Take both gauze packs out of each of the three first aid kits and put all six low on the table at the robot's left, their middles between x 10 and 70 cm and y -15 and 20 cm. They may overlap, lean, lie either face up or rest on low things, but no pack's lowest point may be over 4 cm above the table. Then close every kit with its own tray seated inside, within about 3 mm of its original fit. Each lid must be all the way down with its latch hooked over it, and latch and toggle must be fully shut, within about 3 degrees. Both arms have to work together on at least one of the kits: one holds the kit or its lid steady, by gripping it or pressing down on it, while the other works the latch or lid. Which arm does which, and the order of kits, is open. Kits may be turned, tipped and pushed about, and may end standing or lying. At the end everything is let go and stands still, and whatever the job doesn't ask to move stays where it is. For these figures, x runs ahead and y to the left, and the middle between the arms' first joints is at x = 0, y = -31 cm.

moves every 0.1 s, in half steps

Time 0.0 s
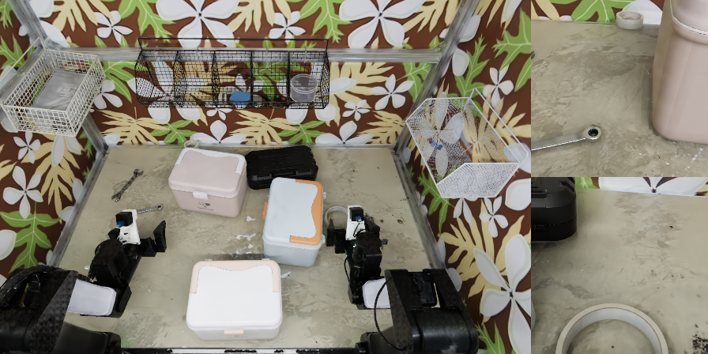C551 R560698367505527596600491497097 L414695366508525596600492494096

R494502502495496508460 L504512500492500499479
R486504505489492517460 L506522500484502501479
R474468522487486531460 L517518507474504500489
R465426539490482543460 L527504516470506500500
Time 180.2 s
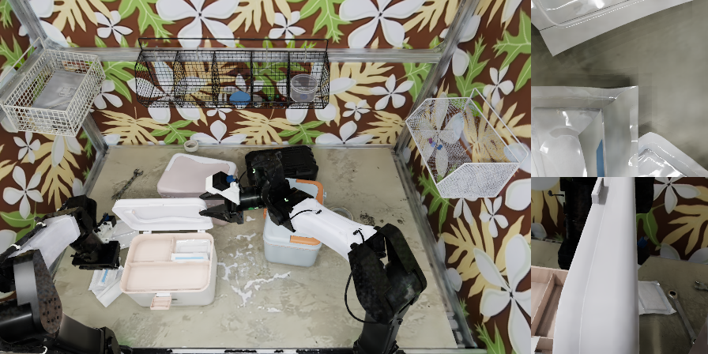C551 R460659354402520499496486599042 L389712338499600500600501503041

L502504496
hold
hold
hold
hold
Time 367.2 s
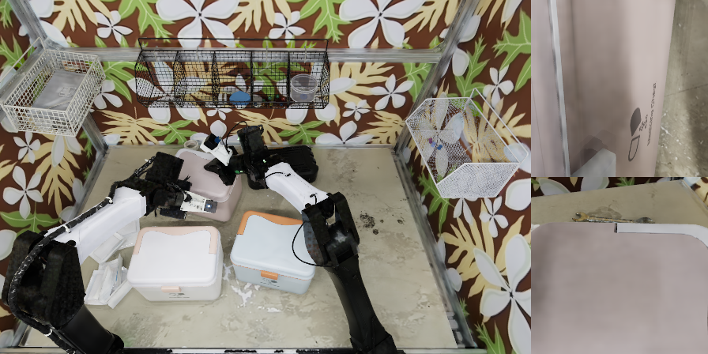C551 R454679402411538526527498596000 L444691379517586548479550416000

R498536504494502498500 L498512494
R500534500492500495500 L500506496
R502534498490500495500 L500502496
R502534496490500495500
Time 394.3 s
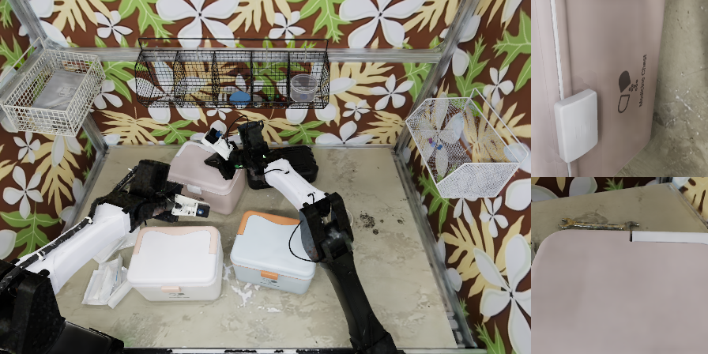C551 R454679407411538527529500596000 L442683376519577561478564426000

R496528500 L496488500506500500500
R496528500 L496488500506498500500
R496528500 L496486500506498500500
R496528500 L496488500506500500500
R496528500 L494488500506498500500
R496528500 L496490500
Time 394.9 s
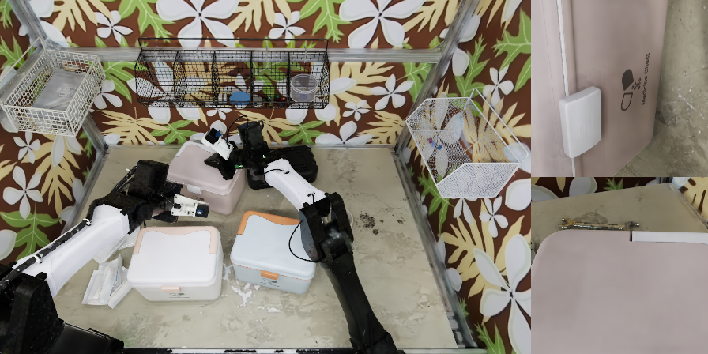C551 R454679407411538527529500596000 L442681375519576562479565427000

R496528500 L498494502
R496528500
R496528500
R496528500
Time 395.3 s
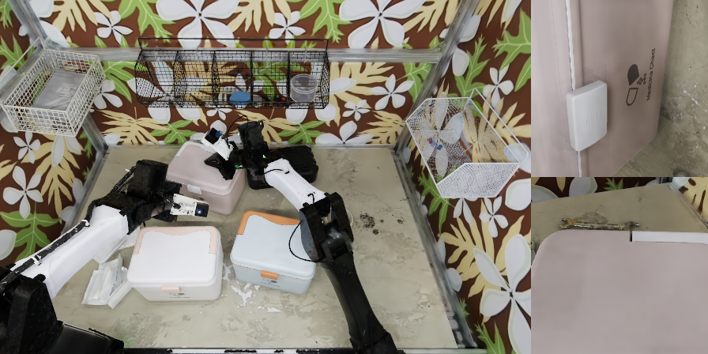C551 R454679407411538527529500596000 L441681376518575563479566428000

R496528500
R496528500
R496528500 L500510500496502502500
R496528500 L502516502492502501500
R496528500 L503530508486502505500
R496528500 L507544517479502506500
R496528500 L510552525475502508500
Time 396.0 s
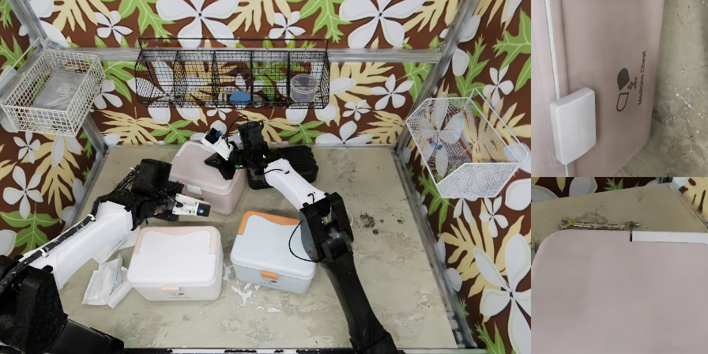C551 R454679407411538527529500596000 L442685377517579559478562424000

R496528500 L510548529473502508500
R496528500 L510538529479502506500
R496528500 L510530527484502505500
R496528500 L510522523488502503500
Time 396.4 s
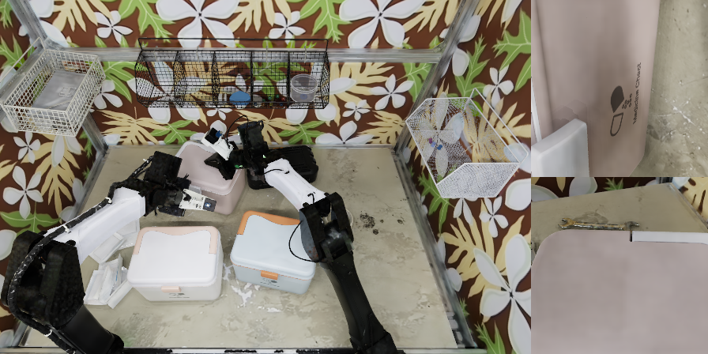C551 R454679407411538527529500596000 L443690382514584553476555420000

R496528500 L510516523490502501500
R496528500 L509512519494502500500
R496528500 L507510515494502500500
R496528500 L505510508494502500500
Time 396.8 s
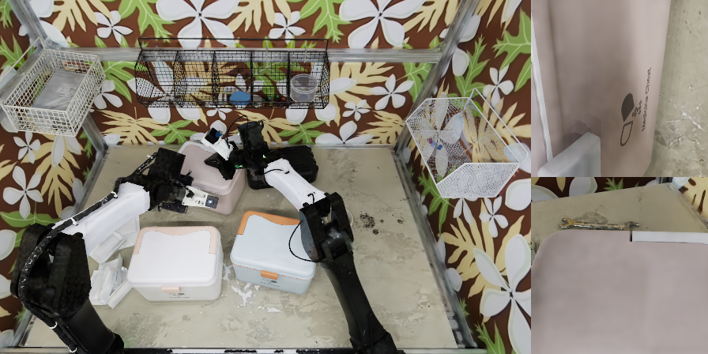C551 R454679407411538527529500596000 L444691385514584552476554419000

R496528500 L505508508494502500500
R496528500 L506510504494502500500
R496528500 L504510502494502500500
R496528500 L504510502494502500500
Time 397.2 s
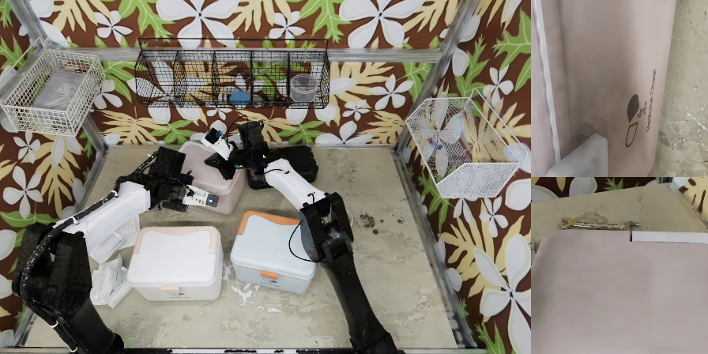C551 R454679407411538527529500596000 L444691385514584552476554419000

R496528500 L504510502494502500500
R496528500 L504510500494502500500
R496528500 L504506498
R496528500 L502502498
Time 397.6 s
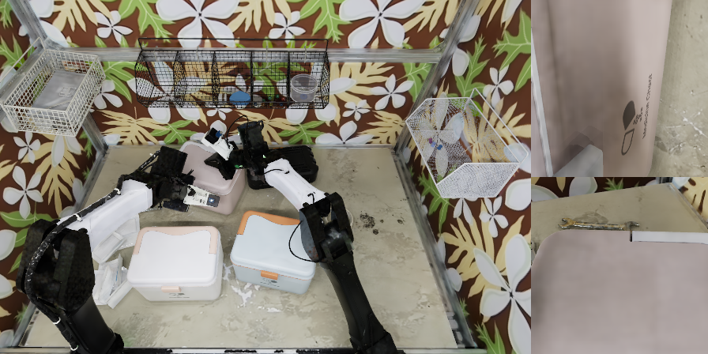C551 R454679407411538527529500596000 L445692386514585550476552418000

R496528500
R496528500
R496528500
R496528500
R496528500 L500500500500500500514
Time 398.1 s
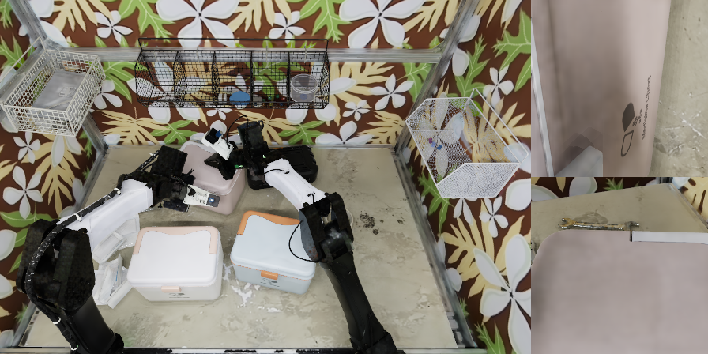C551 R454679407411538527529500596000 L445692385515586550475552418001

R496528500 L500500500500500500512
R496528500 L500500500500500500509
R496528500
R496528500
R496528500
R496528500 L500500502502500500505
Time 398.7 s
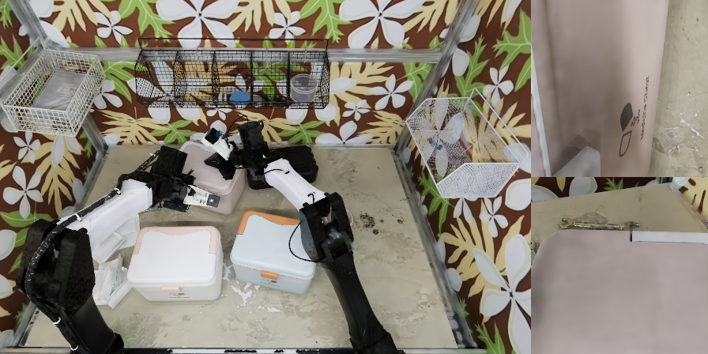C551 R454679407411538527529500596000 L445692385515586549475551418014

R496528500 L500500502502500500505
R496528500
R496528500 L500498504
R496528500 L500498504
R496528500 L502498504
R496528500 L500498504502500500505
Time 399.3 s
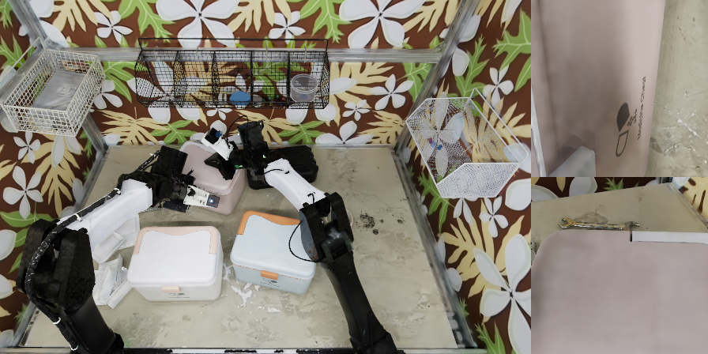C551 R454679407411538527529500596000 L445692385515586549475551417018

R496528500 L500498504502500500505
R496528500 L502498504
R496528500 L502496506
R496528500 L502496506
R496528500 L502496506
R496528500 L502496506
R496528500 L502496506
R496528500 L502496506
R496528500 L502496506
R496528500 L502496506
R496528500 L502496506
R496528500 L502496506
R496528500 L502496506
R496528500 L502496506
R496528500 L502496506
R496528500 L502496506
R496528500 L502496506
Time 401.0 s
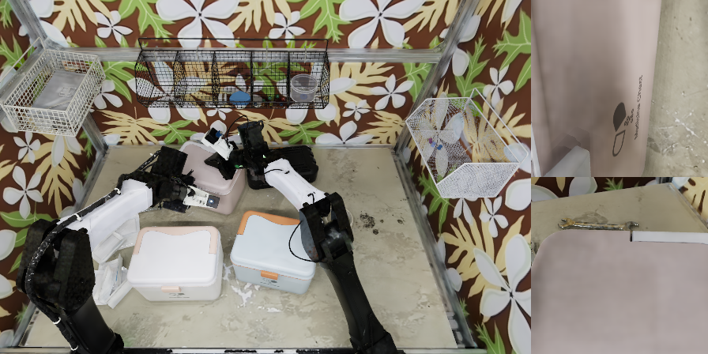C551 R454679407411538527529500596000 L445692385514586548475550417021

R496528500 L502496504
R496528500 L502498504
R496528500
R496528498
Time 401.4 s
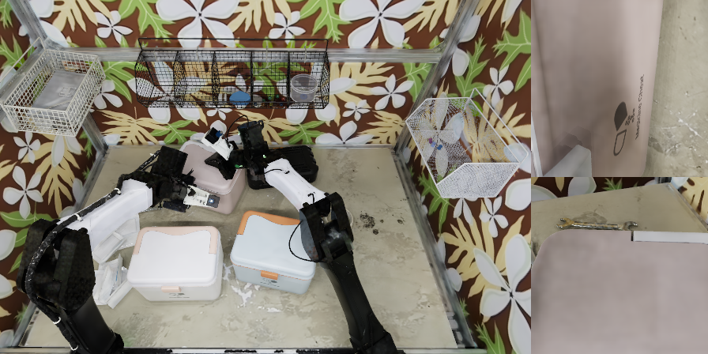C551 R454679407412538528529499596000 L445692385514586549475551418021

R496528498
R496530498
R496528498
R494528498 L500498500500500500493
R496528498 L500498500500500500493
R496528498
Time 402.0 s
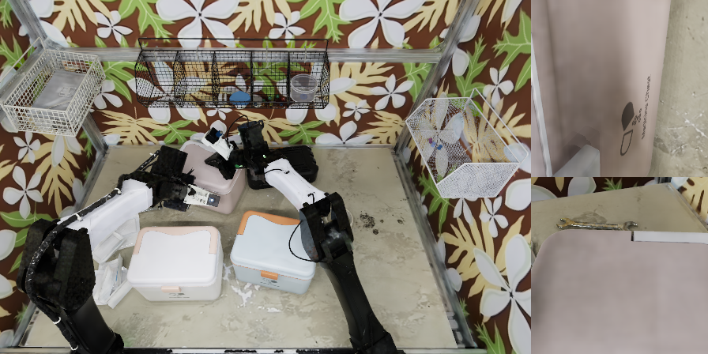C551 R454679407412538528530499596000 L445692386515585550475552418014

R496528498 L498502496
R496528498 L498502496
R496528498 L498502496
R496530498 L498502496498500500486
R494528498 L498502496498500500486
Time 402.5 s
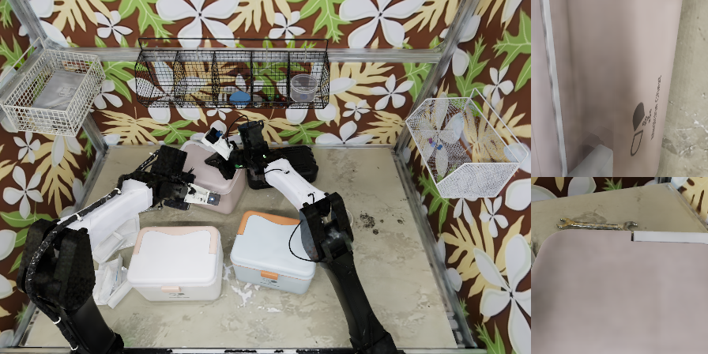C551 R454679407412538528530499596000 L446691387515584552476554420002

R496528498 L495506488494500502500
R494528498 L495510484492500503500
R496528498 L495510484492500503500
R494528498 L495510486492500501500
R494528498 L493510485492500501500
R494528498 L495508486492500501500
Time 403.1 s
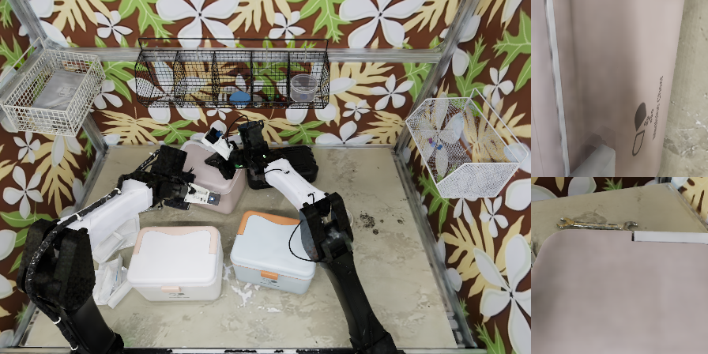C551 R454679407411538527529499596000 L445691387515584552476554419000

R494528498 L495508486494500502500
R494528498 L497506490
R494528498 L498502494
R494528498 L498502496
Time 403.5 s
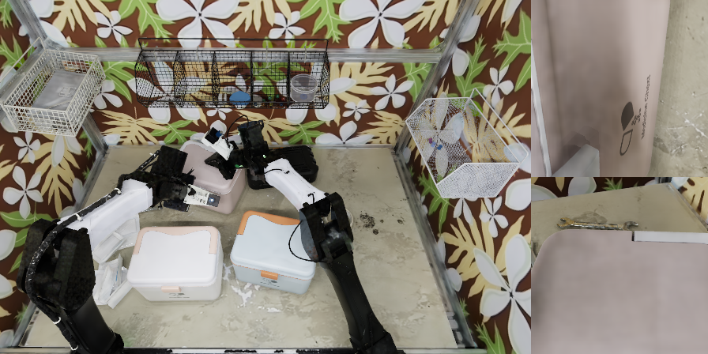C551 R454679407411538527529499596000 L445692386515585550475552418000

R496528498
R496528498
R494528498
R494528498
R494528498
R494528498
R496528498
R496528496 L498500494
R496528496 L499500490
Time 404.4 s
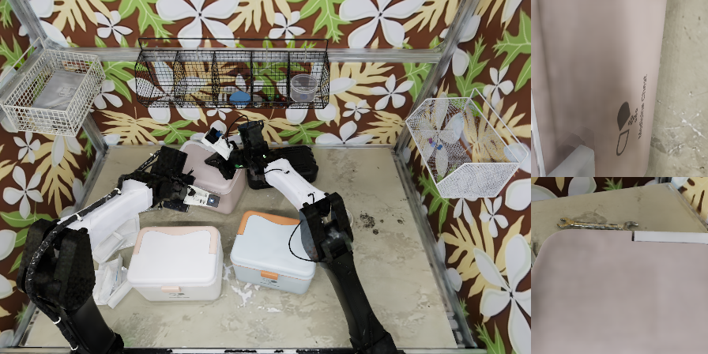C551 R454679407411538527529499596000 L445693385514586549475551418000

R498524496494500496500 L495494482504500498500
R500520494494500496500 L494482477508500497500
R500500494494500496500 L492460473516500495500
R502482496494500496500 L494442473523500492500
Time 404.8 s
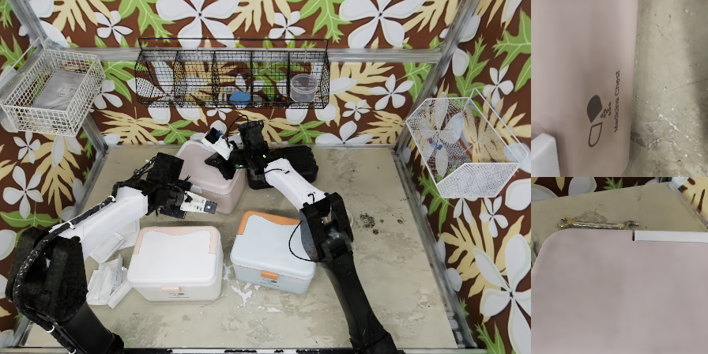C551 R454679407412539527529500596000 L443692380515585550475553419000

R511458487498500496500 L491432467527500492500
R520436478504500500500 L489428463527500492500
R538420455508500503540 L487424459519500493540
R553406436510500503540 L488424455512500497540
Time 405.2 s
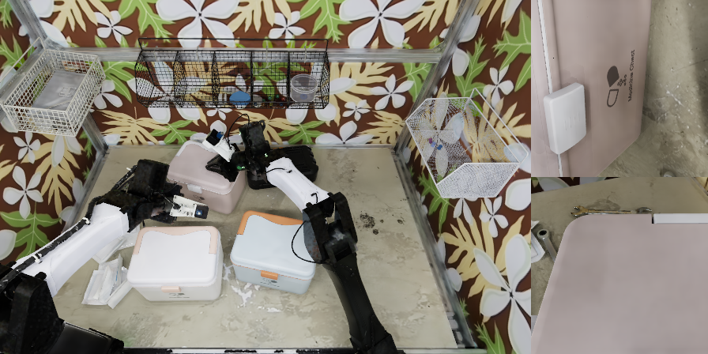C551 R457679401413543523528506596027 L441680373518578560478563425027

R557398436514500505540 L489432459506500498540
R554390450519502508540 L491442461502500500540
R542392473521504510540 L496456478502500500540
R531392492525504512530 L501462492504500500530
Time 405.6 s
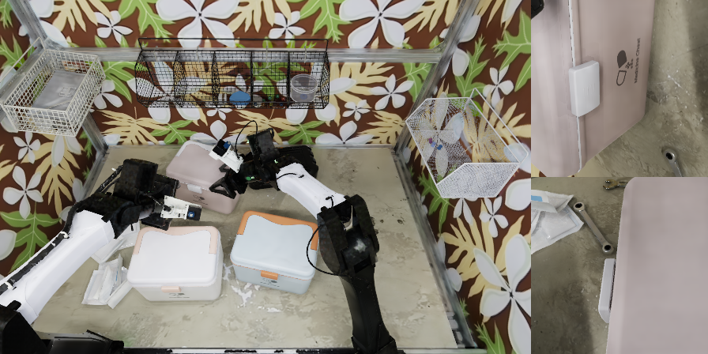C551 R464678389414548519527510596086 L439673368519577562478564427087

R519394512527504514514 L502472500504500498514
R512394519529504514505 L504478502504500498505
R512396523529506514500 L504478504
R512396523529506514500 L506478504506500498500
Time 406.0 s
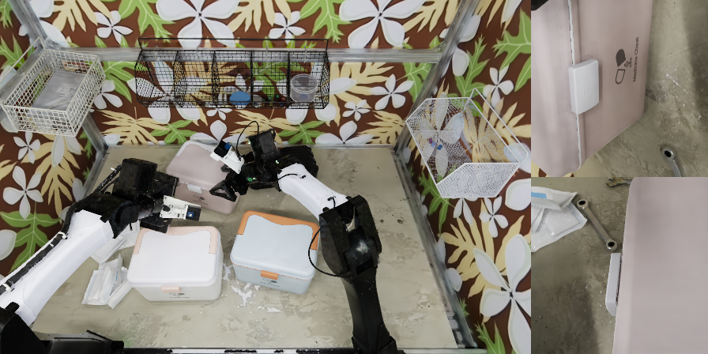C551 R464678388414548518527510596095 L439673368519577561478564426096

R512396523529506514500 L506478504506500498500
R512396523529506514500 L506478504506500498500
R508396521529504514500 L503478506
R499398514529502516500 L502484504
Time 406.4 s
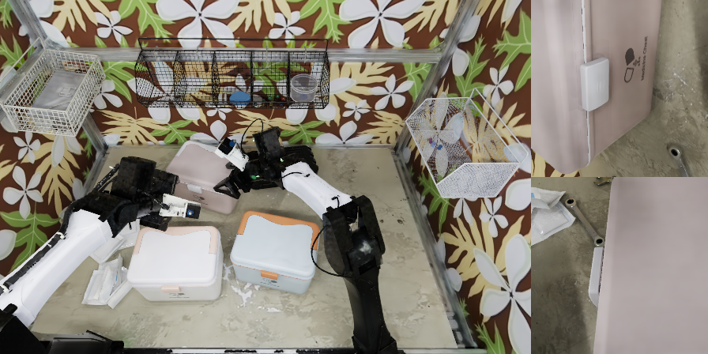C551 R468676390416549522530509595095 L439670368519576563479566428096

R487406507527498516500 L500494502
R485426507523496514500
R485458509515496509500
R487482507509498507500
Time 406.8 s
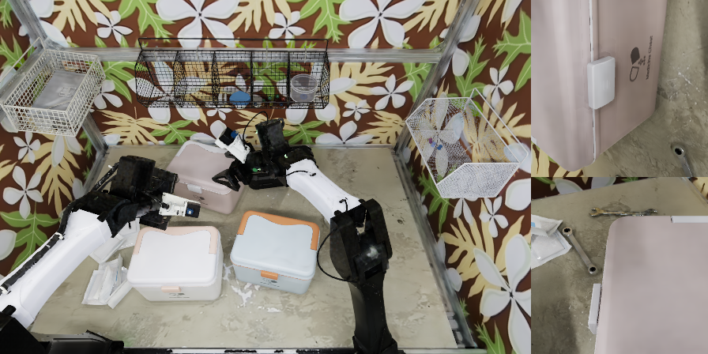C551 R468666391413542527530502595095 L439670368519575563479566428096

R490494505506498504500
R492500503
R494506500
R496508498
